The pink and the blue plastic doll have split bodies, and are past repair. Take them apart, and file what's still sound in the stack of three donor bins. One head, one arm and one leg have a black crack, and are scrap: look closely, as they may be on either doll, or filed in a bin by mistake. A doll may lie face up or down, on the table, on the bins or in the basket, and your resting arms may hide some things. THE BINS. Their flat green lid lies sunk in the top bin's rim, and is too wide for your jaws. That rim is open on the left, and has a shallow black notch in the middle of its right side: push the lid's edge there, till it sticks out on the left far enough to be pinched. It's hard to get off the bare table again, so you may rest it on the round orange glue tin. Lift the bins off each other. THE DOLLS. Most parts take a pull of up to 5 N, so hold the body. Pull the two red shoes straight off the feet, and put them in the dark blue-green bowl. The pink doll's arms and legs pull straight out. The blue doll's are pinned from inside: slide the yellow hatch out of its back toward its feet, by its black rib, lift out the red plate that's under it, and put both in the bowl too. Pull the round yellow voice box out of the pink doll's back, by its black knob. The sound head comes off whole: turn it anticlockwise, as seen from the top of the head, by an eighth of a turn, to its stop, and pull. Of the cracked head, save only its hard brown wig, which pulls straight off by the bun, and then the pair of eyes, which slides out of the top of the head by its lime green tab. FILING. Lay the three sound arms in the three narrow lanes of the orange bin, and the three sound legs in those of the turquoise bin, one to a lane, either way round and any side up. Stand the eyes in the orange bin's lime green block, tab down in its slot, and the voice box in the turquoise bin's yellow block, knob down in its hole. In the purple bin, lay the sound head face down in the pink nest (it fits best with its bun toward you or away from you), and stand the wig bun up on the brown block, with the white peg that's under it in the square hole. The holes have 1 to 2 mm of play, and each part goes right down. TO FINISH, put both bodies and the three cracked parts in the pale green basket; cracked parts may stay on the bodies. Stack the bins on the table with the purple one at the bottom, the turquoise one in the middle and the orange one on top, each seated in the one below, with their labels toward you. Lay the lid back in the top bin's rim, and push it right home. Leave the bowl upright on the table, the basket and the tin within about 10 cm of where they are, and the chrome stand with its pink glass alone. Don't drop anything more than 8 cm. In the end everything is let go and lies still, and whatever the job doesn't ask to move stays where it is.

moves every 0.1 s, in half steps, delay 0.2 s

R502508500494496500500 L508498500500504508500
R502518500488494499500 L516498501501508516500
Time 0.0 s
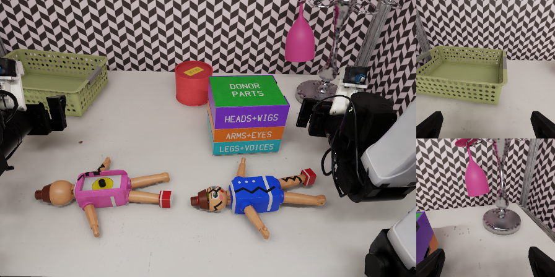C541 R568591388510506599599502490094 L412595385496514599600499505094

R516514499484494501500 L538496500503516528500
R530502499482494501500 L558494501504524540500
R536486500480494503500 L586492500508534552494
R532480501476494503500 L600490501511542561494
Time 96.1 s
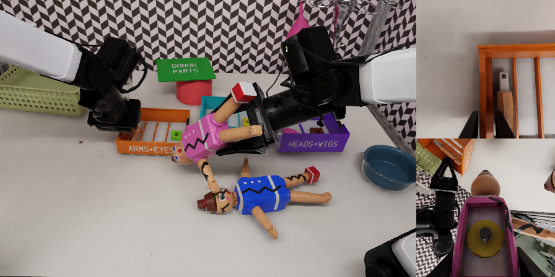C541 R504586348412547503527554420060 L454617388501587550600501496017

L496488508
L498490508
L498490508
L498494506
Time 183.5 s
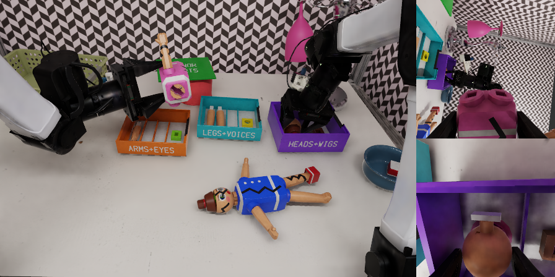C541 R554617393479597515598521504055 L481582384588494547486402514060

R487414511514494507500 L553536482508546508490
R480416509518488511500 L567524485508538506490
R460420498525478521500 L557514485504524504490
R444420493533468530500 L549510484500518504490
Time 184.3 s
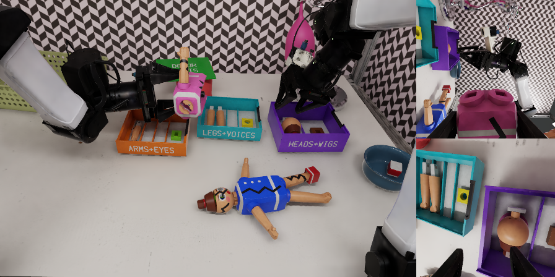C541 R546601392460589523591535523050 L492585383598493518491401507060

R391404469563434561493 L502526498490500506490
R389402467565434563495 L502524498490500506490
R390404461567434563493 L502524498490500506490
R392406459567434563495 L502518496492500504490
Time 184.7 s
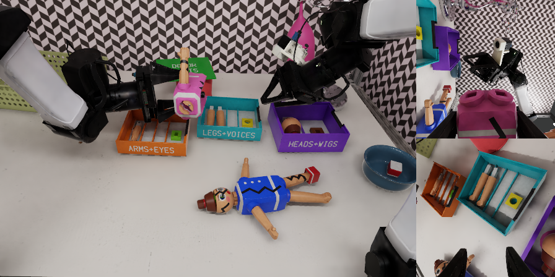C541 R532593386431568525568549554042 L492585383598494518492401508060

R400414457563438559494 L502514496494500502490
R408424458561440557500 L502508496
R426444459550450546500 L500506496
R440464463540460540500 L498504498
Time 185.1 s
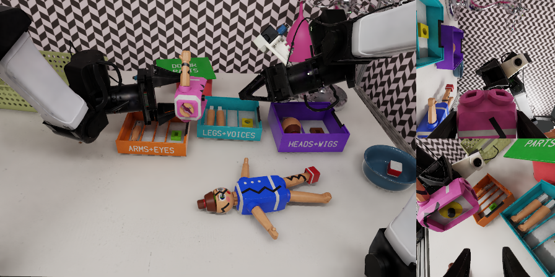C541 R517586380411542515536548580035 L493587383598496518494401511060

R461484474529472527500
R477500481519482519500
R488498489513488513500
R492494490510492508500
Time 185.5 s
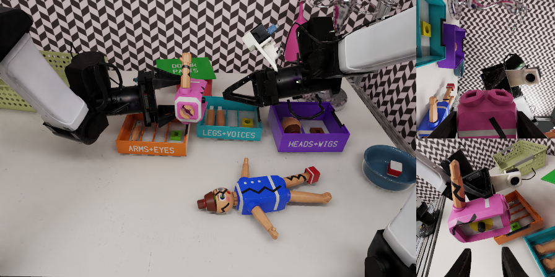C541 R510584376404528506517541590035 L493588382598496518494401512060

R494490492508492508500
R494492492508494506500
R494492492508494506500
R496492492506494506500
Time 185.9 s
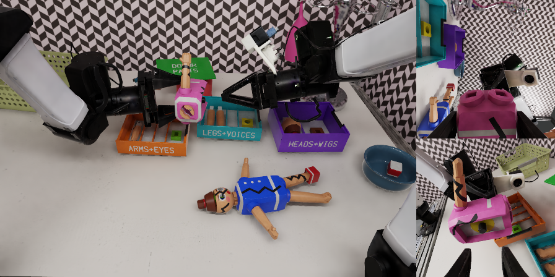C541 R509584376404526505515540590035 L493588383598496518494401512060

R496494492504496504500
R498496494
R498498496
R500498498
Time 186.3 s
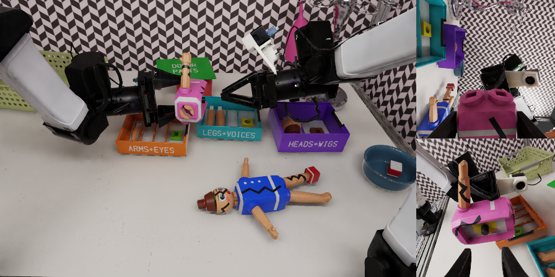C541 R509583375403524503513538591035 L493588382598496518494401512060

hold
hold
hold
hold
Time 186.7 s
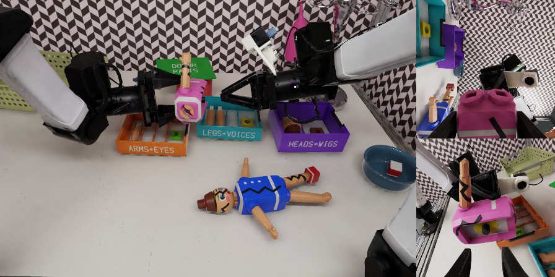C541 R509583375403524503512538592035 L493588382598496518494401512060

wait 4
R492502502
R484506503496500498500
R476508503
R474510505
R475514511496504498500
R477518513494506496500
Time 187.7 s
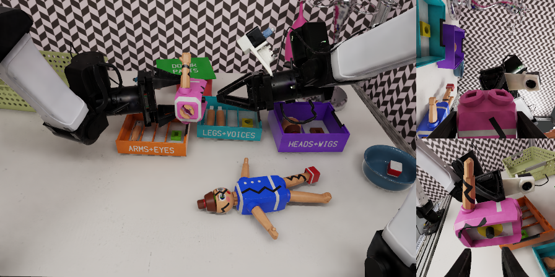C541 R505583374403523500509538592035 L493588382598496518494401512060

R477522515494506496500
R477524515494508496500
R477528515492508496500
R479528513492506496500
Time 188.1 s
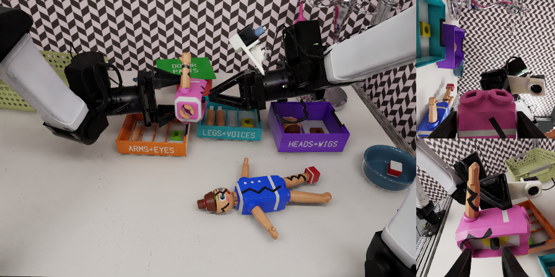C541 R502583373403523500508537593035 L493588382598496518494401512060

R483526515492506496500
R487524515494506496500
R491522516494508496500
R493520514494506496500
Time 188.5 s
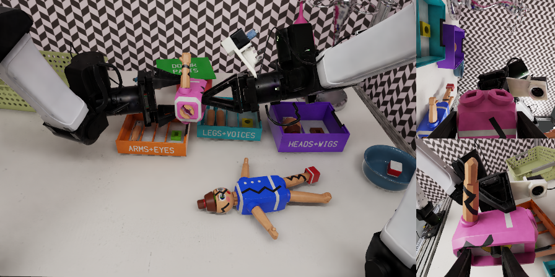C541 R499584373403523499508538592035 L493588382598496518494401512060

R495518514494506496500
R497518514494506496500
R497518514494506496500
R497518514494506496500
